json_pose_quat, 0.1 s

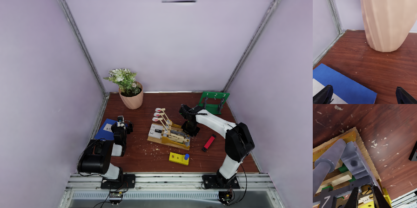R 267 -144 86, -4 -5 -100, -62 -78 7, 19. L 358 325 95, 94 19 -28, 17 -98 -9, 86. Camera -123 67 884, 64 1 -77, 0 -100 -1
{"right": {"position": [0.267, -0.144, 0.086], "rotation": [0.032, 0.944, -0.328, -0.011], "gripper": 0.019}, "left": {"position": [0.358, 0.325, 0.095], "rotation": [0.085, -0.798, -0.042, -0.595], "gripper": 0.086}}

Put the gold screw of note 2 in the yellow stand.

{"right": {"position": [0.269, -0.144, 0.081], "rotation": [0.036, 0.944, -0.328, -0.012], "gripper": 0.018}, "left": {"rotation": [0.084, -0.798, -0.043, -0.596]}}
